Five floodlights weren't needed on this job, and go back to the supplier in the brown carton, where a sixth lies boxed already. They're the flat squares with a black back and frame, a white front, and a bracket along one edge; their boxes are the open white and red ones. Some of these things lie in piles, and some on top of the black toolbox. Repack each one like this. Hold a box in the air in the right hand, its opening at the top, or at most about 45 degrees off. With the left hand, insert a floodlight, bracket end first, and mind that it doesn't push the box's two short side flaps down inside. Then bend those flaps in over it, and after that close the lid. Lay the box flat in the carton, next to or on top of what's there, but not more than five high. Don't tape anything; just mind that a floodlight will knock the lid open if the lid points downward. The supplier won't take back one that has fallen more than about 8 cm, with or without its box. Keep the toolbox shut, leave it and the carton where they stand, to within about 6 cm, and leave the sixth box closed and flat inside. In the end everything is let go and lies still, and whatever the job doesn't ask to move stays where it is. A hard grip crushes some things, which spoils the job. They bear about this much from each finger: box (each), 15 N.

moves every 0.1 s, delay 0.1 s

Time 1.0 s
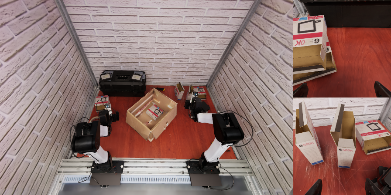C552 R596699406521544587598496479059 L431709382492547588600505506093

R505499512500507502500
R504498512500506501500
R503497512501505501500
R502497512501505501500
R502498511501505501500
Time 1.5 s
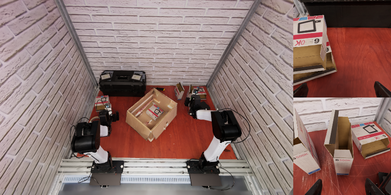C552 R598698410525544586596497473059 L431709382492547588600505506093

R502498511501504501500
R502498509501504501500
R501499506500503501500
R501499504
R500500503
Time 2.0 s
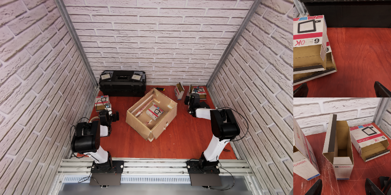C552 R598698412527544585596498471059 L431709382492547588600505506093

R500499504
R500499504
R500499503
hold
hold
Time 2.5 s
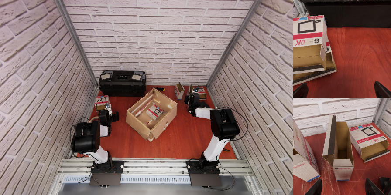C552 R598697413528544585595498470059 L431709382492547588600505506093

hold
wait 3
R501504505501499500500
R502509510502498499500
R504512514503498499500
R504509517504497499500
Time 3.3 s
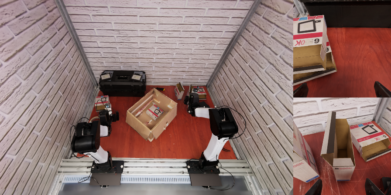C552 R598702414528546584595498469059 L431709382492547588600505506093

R505502520504497500500
R507497522505497500500
R506496521505498500500
R505499518504498500500
R504501514502498499500
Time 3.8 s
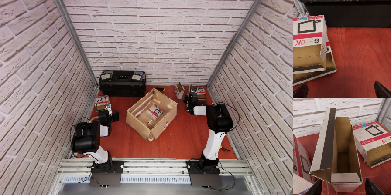C552 R600705421528544585595498469059 L431709382492547588600505506093

R504499510502497499500
R504498508502498499500
R504498509502498500500
R504500510502498500500
R505501510
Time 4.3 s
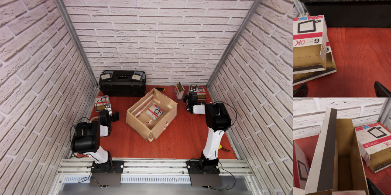C552 R600706424528543586595498470059 L431709382492547588600505506093

R505501508
R504499506
R503497504
R502497503502498499500
R502498503
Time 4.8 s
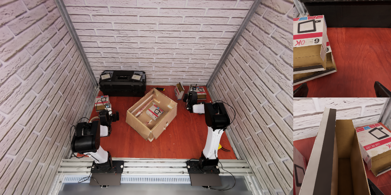C552 R601707426528544586595499470059 L431709382492547588600505506093

R503497503
R502497502
R502498501
R500498501
hold
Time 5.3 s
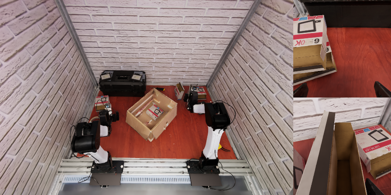C552 R602706427527542587596498471059 L431709382492547588600505506093

hold
hold
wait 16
R501501499499500500489
R503501498499500500489
R503501498499500500494
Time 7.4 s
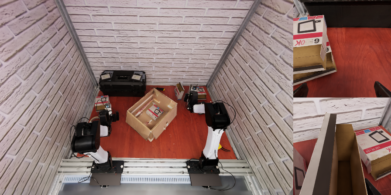C552 R602706427527542587596498471049 L431709382492547588600505506093

R503501498
R503501498500500500487
R502501498500500500487
R501501499500500500493
hold
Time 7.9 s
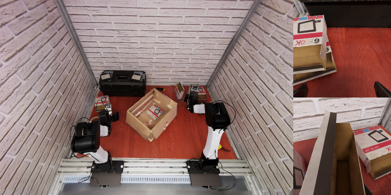C552 R602706426527542587596498471037 L431709382492547588600505506093

hold
hold
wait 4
R501494499 L503489500501502502477
R501489499 L507477499502504503477
R503467500503499505500 L514452499504507507487
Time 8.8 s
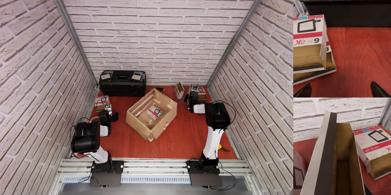C552 R602706426526542587596499472037 L432706381493547588600506505071

R506445500506498509500 L520432499506510510500
R509419498513496515500 L524422500506512513500
R508400498519495521500 L524425497504512514500
R497395494521490525500 L529438493503514517500
R485400489519486527500 L534445490504515520500
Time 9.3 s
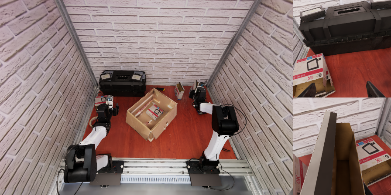C552 R608683424519535592595517474037 L441675382501532595598519493071

R459414488513478530500 L541453490508517524500
R439424489508473532500 L546454491512519527500
R420439493502469532500 L548459492516519529500
R409452493497467531500 L548461493520519529500
R401463487492465529500 L548464493524519529500
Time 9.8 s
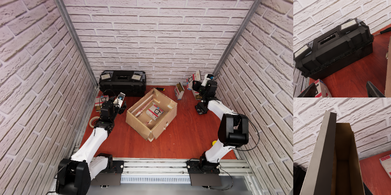C552 R591658422483525595586551502037 L461662379520524595582549471071

R401468480489465528500 L548463494528519528500
R407469472486466526500 L550467494531518527500
R410469466484467525500 L552473494532517526500
R414469459481467523500 L554476493534516525500
R416469453480467522500 L555472491537515523500
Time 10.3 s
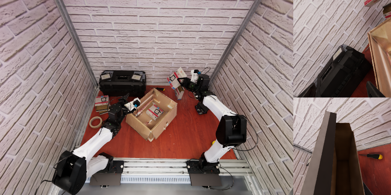C552 R556649413439527574560577522037 L482655377541505591552581472071

R422469446477467521500 L556467490540514521500
R425470442475467520500 L556464488542513519500
R439473445477471516500 L548465488539510514500
R451477451479475513500 L539464489535508510500
R470486467485484508500 L522463492527504504500
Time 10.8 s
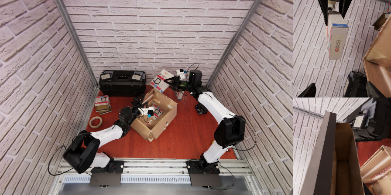C552 R530639395412524540534592518037 L504654375559487580525597497071

R484491481490490505500 L510464494520502500500
R491493490495495503500 L503469495514501498500
R493491494498496502500 L502477496509501498500
R494490496500497502500 L502482497506501498500
R494490496500497502500 L503484498505502498500
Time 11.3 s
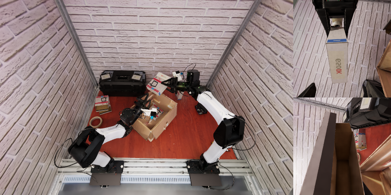C552 R528638391409525533530595512037 L506648374560477577523597511071

R494491496501497501500 L502487498504501498500
R495494497 L501492498
R497498498 L500498499
hold
R501502501
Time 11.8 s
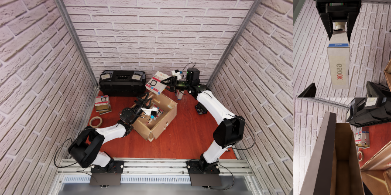C552 R526636390408523530528595513037 L507645373560473575525596514071

R501502501
hold
hold
hold
L504498506499501500500
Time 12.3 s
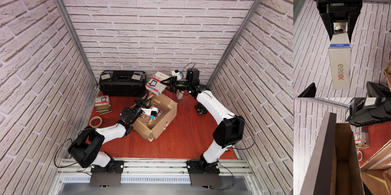C552 R526636390408524530529595513037 L507645373560473575525596514071

L508495513499501499500
L512494518
L514499521497501500500
L510506515495501501500
L510507514495501501500
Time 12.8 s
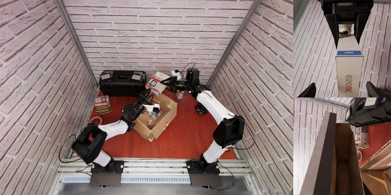C552 R526636390408524530529595513037 L511640378560470574527595517071

L510507513495501501500
L511507514495501501500
L508509511495501501500
L507509509495501501500
L507509509496501501500
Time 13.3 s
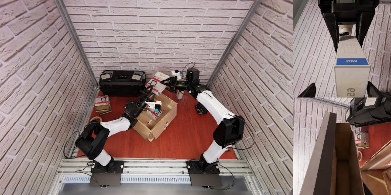C552 R526636390408524530529595513037 L513638382560471574527595516071

L508508510496500501500
L508508511496500501500
L508508510496500501500
L507508509496500501500
L505510506496501501500
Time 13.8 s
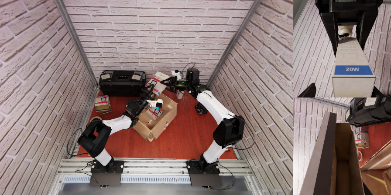C552 R526636390408524530529595513037 L515637384560470574527595516071

L504510505495501501500
L503511504495500501500
L502511505495500501500
L502510504496500501500
L502509503497500501500
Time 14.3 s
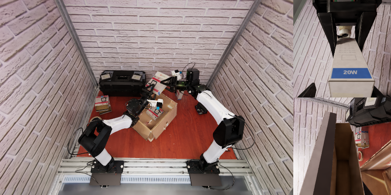C552 R526636390408524530529595513037 L516639385561472574526595514071

L502506503
L501503501
hold
hold
hold
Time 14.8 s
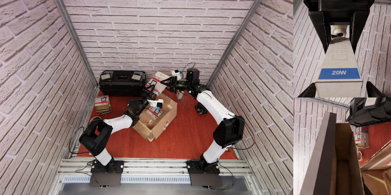C552 R526636390408524530529595513037 L516640385561474575526596512071

L499499500500500500465
L499499500500500500465
L499499500500500500481
hold
hold
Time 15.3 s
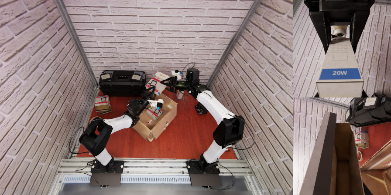C552 R526636390408524530529595513037 L516640385561474575526596512038

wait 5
R500500500500500501535
R500499500500500501535
R500499500499500500518 L500498499
R500497499 L499496499
R499497499 L499496499
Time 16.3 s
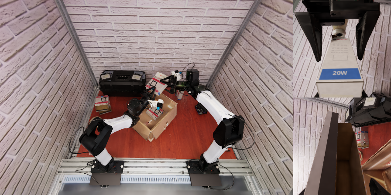C552 R526637390408524530529595513071 L516641385562476575525596511038

R500497499 L499496499
R500497500 L499496499
R500497500 L499496499
R513495495 L499496499
R526494491 L500496499
R536492487 L500496499
R542488482 L499496499
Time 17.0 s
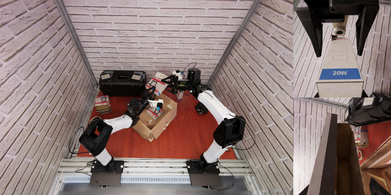C552 R532635390408524531529595511071 L516641385562475575525596511038

R537489476503500501500 L499496499
R532494473502501501500 L499497499
R517502471503508501500 L500497499
R505504472505514502500 L500498499
R497505475507520503500 L500499500495502493500
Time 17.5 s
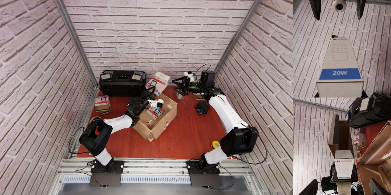C552 R543634380411523538529595510071 L516640385561474575525596512038

R493498482510524503500 L500500500490504488500
R494495490512528504500 L500500500480509475500
R496496495512530504500 L500500501472513466500
R497498499511531504500 L500500501466516458500
R499498502510531505500 L500501501463518455500
